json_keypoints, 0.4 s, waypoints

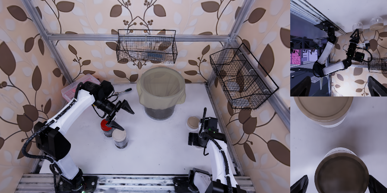R 205 -356 83, 33 -6 -94, -17 -99 0, 93. L 229 38 275, -36 -80 -48, 90 -44 5, 92. Camera -131 -54 895, 64 1 -77, 1 -100 0
{"right": {"points": [164.8, -348.9, 196.5, 214.3, -300.7, 83.3, 194.9, -411.6, 83.7]}, "left": {"points": [272.4, 134.4, 332.3, 279.5, 14.0, 277.5, 178.8, 62.8, 271.7]}}

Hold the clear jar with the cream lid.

{"right": {"points": [143.1, -349.4, 245.7, 194.1, -301.9, 132.9, 174.4, -412.9, 133.7]}, "left": {"points": [272.7, 133.9, 332.5, 279.4, 13.5, 277.3, 178.2, 63.2, 272.0]}}
